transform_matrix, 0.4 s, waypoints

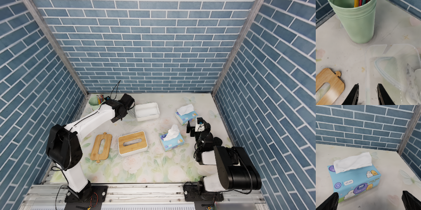R 366 -321 114, 98 -6 -17, -3 -99 15, 92. L 407 206 147, 47 45 -76, 68 -73 -1, 30. Camera -56 -59 797, 64 -1 -77, -1 -100 1
right matrix: 0.173 -0.035 0.984 0.366 0.141 -0.988 -0.060 -0.321 0.975 0.149 -0.166 0.114; gripper: 0.092
left matrix: 0.564 0.680 0.469 0.407 0.511 -0.733 0.449 0.206 0.649 -0.013 -0.760 0.147; gripper: 0.030

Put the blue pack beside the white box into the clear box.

left matrix: 0.564 0.684 0.462 0.399 0.521 -0.729 0.444 0.203 0.640 -0.009 -0.768 0.165
